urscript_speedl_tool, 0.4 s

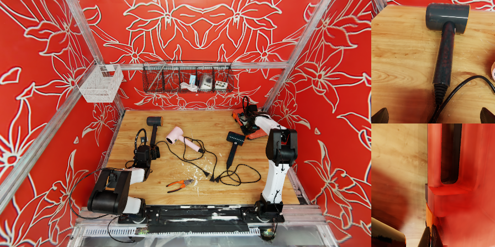R 413 816 614, 18 94 29, 93 -26 26, 0. L -237 804 485, -13 49 86, 99 0 15, 96. Camera 877, -1 76 65, 100 1 0

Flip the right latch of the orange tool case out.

speedl(in_tool([-0.002, -0.004, 0.012, 0.00, 0.00, 0.00]), a=5) # right
rq_move(255) # right
speedl(in_tool([0.000, 0.000, 0.000, 0.00, 0.00, 0.00]), a=5) # left
rq_move(0) # left
